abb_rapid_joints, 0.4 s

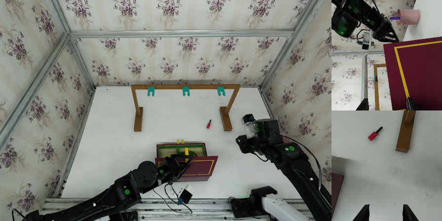R joints 7 49 46 -49 0 0, 240 -278 180, 62 6 -78, 10 -99 0, 38. L joints -64 52 29 14 3 88, 137 -11 254, 38 -91 -15, -7 13 -99, 42. Camera -109 95 891, 61 -6 -79, -10 -99 0
T_ROB_R: MoveAbsJ [6.6,49.3,46.0,-49.0,0.4,0.5], vmax, fine, tool0;
T_ROB_R: g_MoveTo 38.4;
T_ROB_L: MoveAbsJ [-64.1,51.7,29.1,13.7,3.0,88.4], vmax, fine, tool0;
T_ROB_L: g_MoveTo 42.0;

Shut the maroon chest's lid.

T_ROB_L: MoveAbsJ [-48.1,64.1,40.2,3.2,22.4,75.8], vmax, fine, tool0;
T_ROB_L: g_MoveTo 0.0;
